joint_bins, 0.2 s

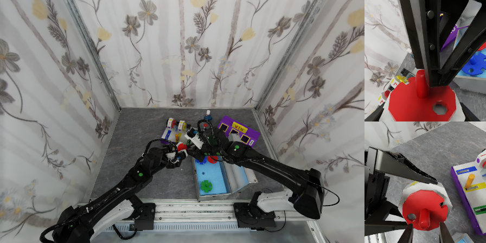R joints 51 76 65 -23 -14 0, 229 34 249, 31 75 -58, 87 -47 -14, 30. L joints -41 50 28 3 5 39, 239 82 220, 66 -68 -33, -70 -38 -61, 75. Camera -127 73 901, 63 -1 -77, -1 -100 1

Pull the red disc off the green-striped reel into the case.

130 132 129 130 130 130 79 128 128 128 128 128 128 90
